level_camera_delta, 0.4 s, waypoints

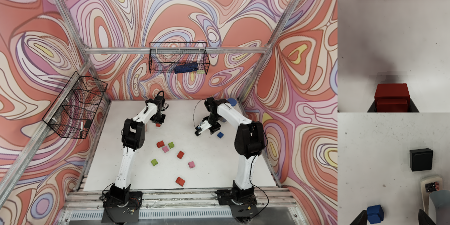R 267 787 500, 0 100 -1, -45 1 90, 60. L -77 840 595, 3 99 15, 97 0 -24, 31. Camera 876, 0 77 64, 100 0 0

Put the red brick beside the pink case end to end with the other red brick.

R500500500500500500501 L560453347505518498469
